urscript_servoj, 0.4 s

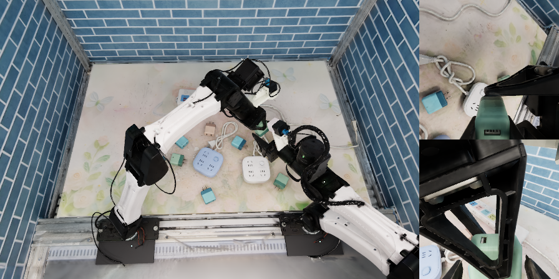R joints 31 39 18 11 -3 -10, 257 -142 206, 82 55 -18, 57 -80 16, 59. L joints -49 121 125 -65 26 -5, 270 -130 222, -6 -61 -79, -77 -47 42, 26. Camera -131 50 901, 46 -3 -89, -3 -100 1
servoj([0.5433, 0.6774, 0.3097, 0.1905, -0.0468, -0.1742]) # right
rq_move(92) # right
servoj([-0.8613, 2.1194, 2.1839, -1.1302, 0.4578, -0.0893]) # left
rq_move(184) # left

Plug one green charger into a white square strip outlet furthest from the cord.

servoj([0.4709, 0.4060, 0.3658, -0.2163, -0.0880, -0.1638]) # right
rq_move(126) # right
servoj([-0.8438, 2.0519, 2.1070, -1.1582, 0.4384, 0.0026]) # left
rq_move(255) # left
